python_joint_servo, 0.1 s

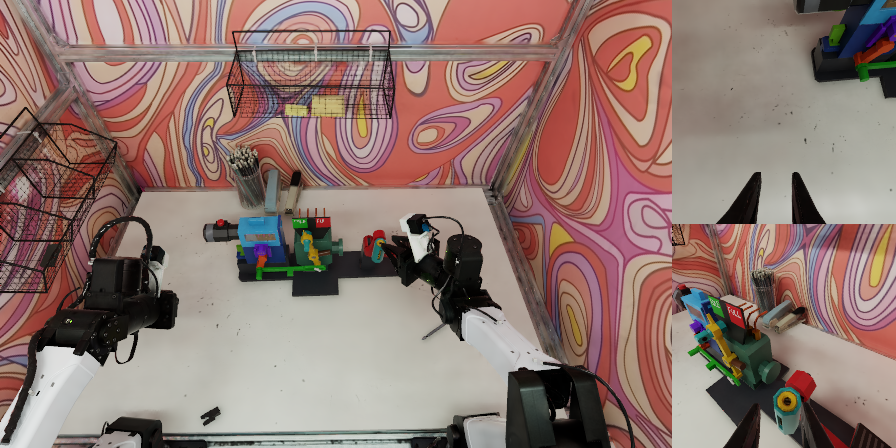R joints 5 74 36 21 -34 -8, 374 -181 207, 75 62 -23, 63 -77 -4, 29. L joints -5 52 50 -50 -1 0, 253 285 181, 61 -4 -79, -8 -100 -1, 22. Camera -129 -56 880, 64 0 -77, -1 -100 0
right.servo_j([0.086, 1.292, 0.635, 0.370, -0.598, -0.137])
right.gripper.move(0.029)
left.servo_j([-0.090, 0.902, 0.866, -0.869, -0.020, -0.001])
left.gripper.move(0.022)

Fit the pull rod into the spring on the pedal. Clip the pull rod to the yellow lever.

right.servo_j([0.048, 1.218, 0.628, 0.294, -0.625, -0.160])
